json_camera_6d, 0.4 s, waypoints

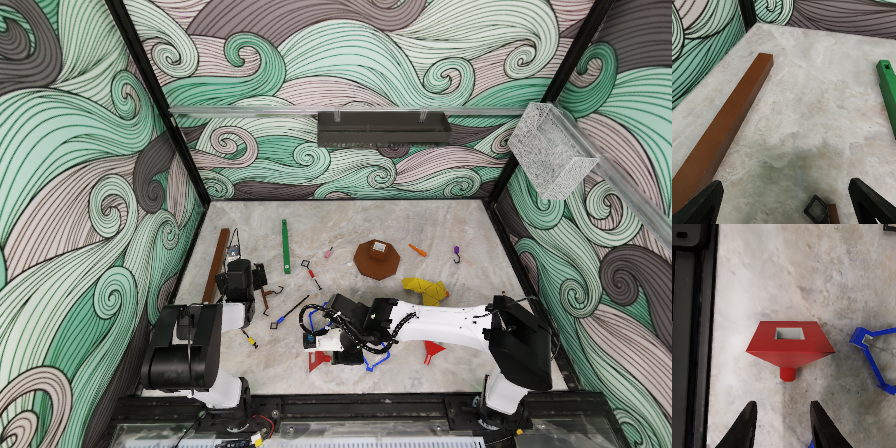R -4 335 789, -42 62 66, -9 -75 65, 39. L -293 145 942, -31 -28 91, 94 -23 25, 93. Camera 876, 1 -65 -76
{"right": {"position": [-0.004, 0.335, 0.789], "rotation": [-0.904, -0.213, -0.370, -0.091, -0.752, 0.653], "gripper": 0.039}, "left": {"position": [-0.293, 0.145, 0.942], "rotation": [-0.134, -0.934, -0.332, 0.940, -0.226, 0.255], "gripper": 0.093}}

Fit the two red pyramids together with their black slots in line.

{"right": {"position": [-0.022, 0.368, 0.828], "rotation": [-0.903, -0.217, -0.372, -0.087, -0.754, 0.651], "gripper": 0.037}, "left": {"position": [-0.293, 0.145, 0.942], "rotation": [-0.134, -0.934, -0.332, 0.940, -0.226, 0.255], "gripper": 0.093}}
